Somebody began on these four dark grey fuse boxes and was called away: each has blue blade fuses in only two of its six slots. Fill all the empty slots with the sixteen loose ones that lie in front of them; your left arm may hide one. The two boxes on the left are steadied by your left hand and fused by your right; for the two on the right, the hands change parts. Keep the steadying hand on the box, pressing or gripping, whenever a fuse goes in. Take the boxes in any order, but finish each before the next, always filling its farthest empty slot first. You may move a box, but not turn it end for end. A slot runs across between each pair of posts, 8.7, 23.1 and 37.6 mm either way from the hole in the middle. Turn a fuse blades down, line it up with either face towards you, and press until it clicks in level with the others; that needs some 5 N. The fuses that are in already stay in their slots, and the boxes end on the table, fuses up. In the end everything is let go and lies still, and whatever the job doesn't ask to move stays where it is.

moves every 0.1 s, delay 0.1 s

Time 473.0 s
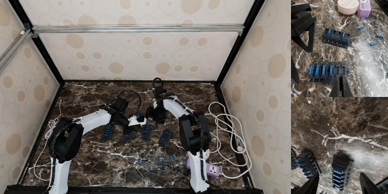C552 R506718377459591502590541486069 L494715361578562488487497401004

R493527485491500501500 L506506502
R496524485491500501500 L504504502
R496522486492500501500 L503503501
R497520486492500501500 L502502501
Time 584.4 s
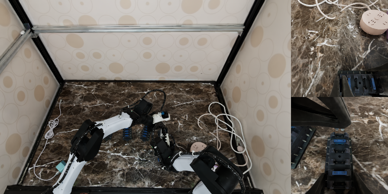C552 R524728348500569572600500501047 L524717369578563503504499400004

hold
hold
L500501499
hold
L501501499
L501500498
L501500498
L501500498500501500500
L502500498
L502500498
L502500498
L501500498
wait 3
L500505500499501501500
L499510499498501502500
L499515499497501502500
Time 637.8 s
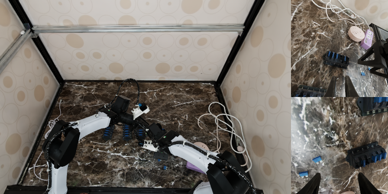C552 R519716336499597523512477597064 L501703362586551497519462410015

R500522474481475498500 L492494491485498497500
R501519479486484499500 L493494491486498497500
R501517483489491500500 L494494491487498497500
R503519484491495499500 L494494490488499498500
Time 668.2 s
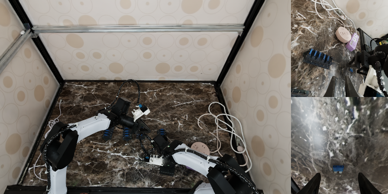C552 R527727317498600502518499598064 L503700353588546485517442420015

R499499502 L500504500
R499499501 L500502501
L501502501
hold
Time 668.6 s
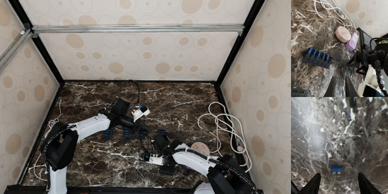C552 R526727318497600502518498598064 L503700353587546484517441421015

L501502501
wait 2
L500502501
R500500499499503499494
R501502499498505498494 L500502500
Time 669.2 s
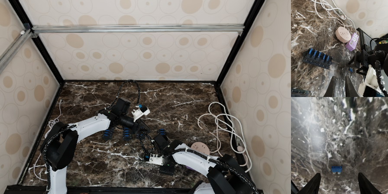C552 R526727318497600502519498598063 L503700353588546485517442421015

R503505497497505497489 L500502500
R504507495495504496489
R505509494494502495489 L500502500
R505510493494501495489 L500502500
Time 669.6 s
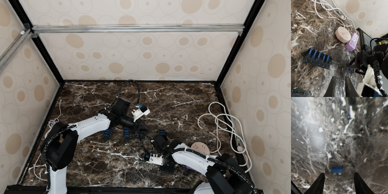C552 R527728317499600501522500598048 L503700353588546485517442420015

R505508494495501496489
R504506495496501496492
R504505496497501497500
R503504496497501497500
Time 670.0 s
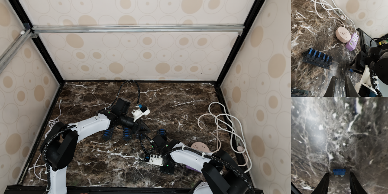C552 R527730317501600498522502598035 L503700353588546485517442420015

R503503496497501498500
R503503497497501498500
R503503496498501498500
R503503497498501498500
R503503497498501498500
R503503497
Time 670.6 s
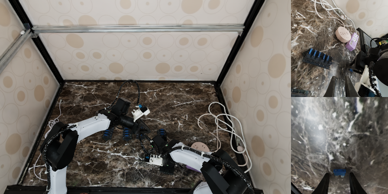C552 R527730316501600497523503597035 L503700353588546485517442421015

R503503497
R503503497
R503503497
R503503497
R503503497
R503503497499499498494
R503503497499500498494
R503503496498500499489
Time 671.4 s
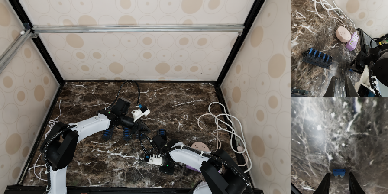C552 R527730317502600497523502597031 L503700353588546485517442421015

R503503495498500499489
R502503494498499499489
R503502494498499499489
R503502494498499499491
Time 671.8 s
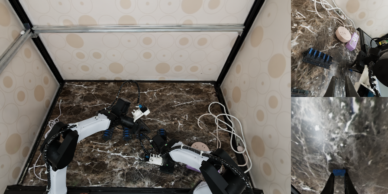C552 R527730317502600498523502597017 L503700353588546485517441421015

R503502495498500499492
R503502495498500499494
R503502495498500499494
R503501495498500499504
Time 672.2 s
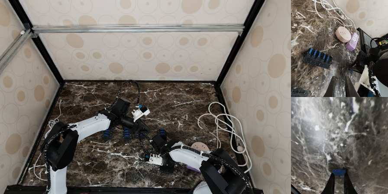C552 R527730317502600498523502597016 L503700353588546485517442421015

R503499495
R503494495
R503490495
R502485496
R500481501501501500500
R492474515510507503500
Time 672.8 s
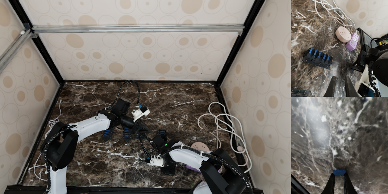C552 R529729314506600492524506597016 L503700353587546485517442421015

R485468527518513505500
R478462542529523508500
R474459553537531510500
R470456562542539516500
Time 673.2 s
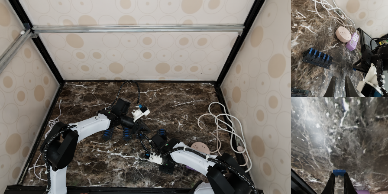C552 R527724317504600503535496594016 L503700353587546485517442421015

R467452570546545522500
R465447575547548530500
R463443577548549536500
R465443571545545539500
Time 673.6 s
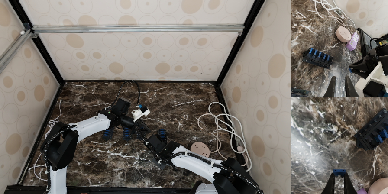C552 R521718329500594535568475569016 L503700353587546485517442421015

R468444564541540539500
R477453550532530532500
R483460539525521525500
R488467528519514518500
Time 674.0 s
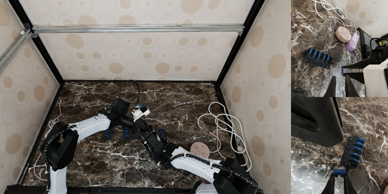C552 R514711341493579561592481535016 L503700353587546485517442421015

R490471521515509513500
R492473518513506510500
R493475516512505508500
R493476515511504507500
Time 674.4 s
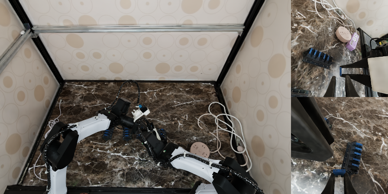C552 R513710343492575565595485529016 L503700353587546485517442421015

R493476515511504507500
R493478513510503506500
R493481511508502506500
R494484507506501505500
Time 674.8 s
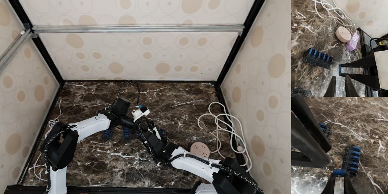C552 R512708346492571570596486525016 L503700353587546485517442421015

R495487505504501504500
R496490503502500503500
R497494502
R498497501
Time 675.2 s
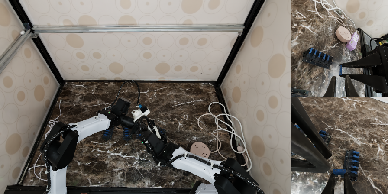C552 R511705347491568573596488523016 L503700353587546485517442421015

hold
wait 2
L504501500
L507501500
L512503499
